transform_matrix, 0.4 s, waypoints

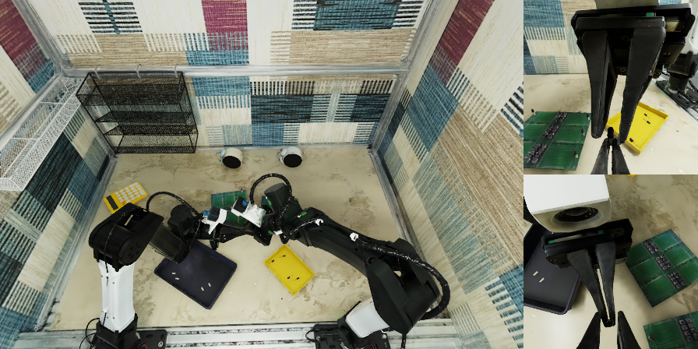R 277 -20 138, 25 72 -65, 94 -34 -1, 15. L 279 -5 112, -8 -100 0, -100 8 1, 3. Camera -127 -61 884, 63 -1 -77, -3 -100 -1
right matrix: 0.229 0.941 0.248 0.277 0.612 -0.337 0.715 -0.020 0.757 -0.012 -0.654 0.138; gripper: 0.015
left matrix: 0.014 -0.996 -0.084 0.279 0.002 0.084 -0.996 -0.005 1.000 0.014 0.003 0.112; gripper: 0.003

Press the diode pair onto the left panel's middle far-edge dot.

right gripper: 0.000
left gripper: 0.000
